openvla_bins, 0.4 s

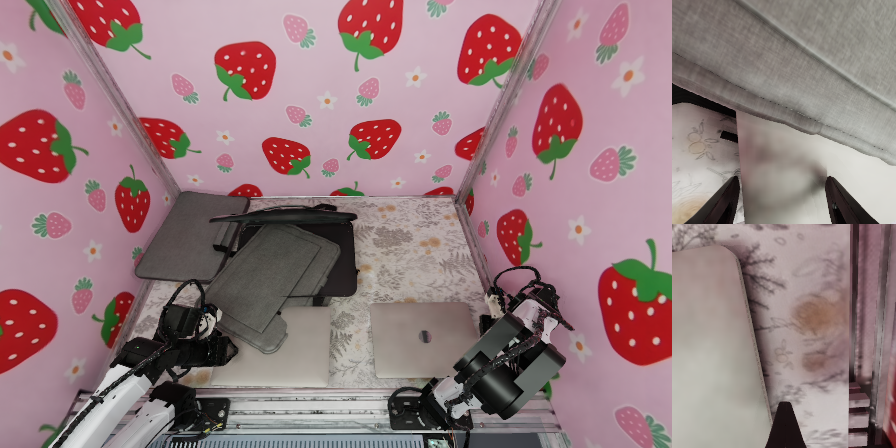R 427 314 819, 0 49 87, 99 12 -7, 0. L -300 343 779, 35 37 86, 94 -19 -30, 62. Camera 879, -2 -63 -78

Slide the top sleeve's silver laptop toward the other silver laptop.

126 138 140 128 127 129 0 128 128 128 128 128 128 171
